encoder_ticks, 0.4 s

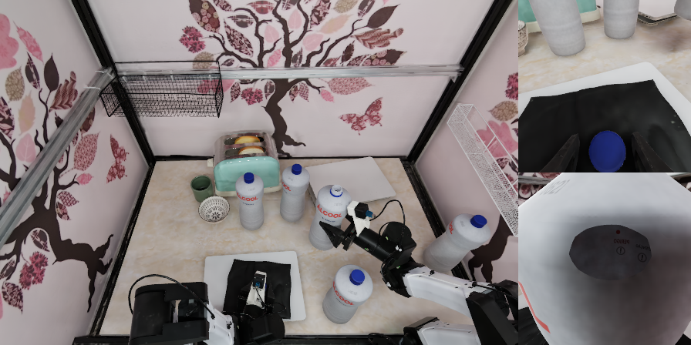R joints 20 73 19 53 -28 0, 311 -109 216, 67 74 -2, 74 -67 -2, 77. L joints -81 90 11 27 -57 -46, 174 99 40, 89 -21 -41, -24 -97 -3, 49. Camera -128 87 918, 66 1 -75, -1 -100 -2
2273,2883,2264,2650,1731,2045,77,1122,3074,2176,2359,1394,1524,49

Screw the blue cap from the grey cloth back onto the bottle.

2273,2883,2264,2650,1731,2045,37,1125,3071,2180,2358,1396,1527,50
